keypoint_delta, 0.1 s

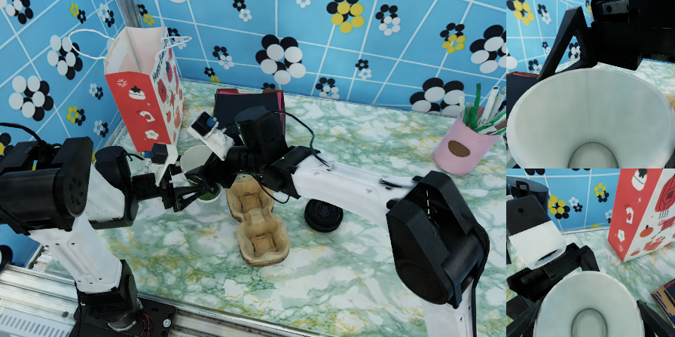R -117 561 447, -83 44 35, 39 1 92, 88. L -129 613 443, 95 8 30, 30 -2 -95, 79. Camera 728, -1 80 60, 100 1 0

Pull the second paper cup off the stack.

R502487500502501504498501496 L500500500499500504502499495
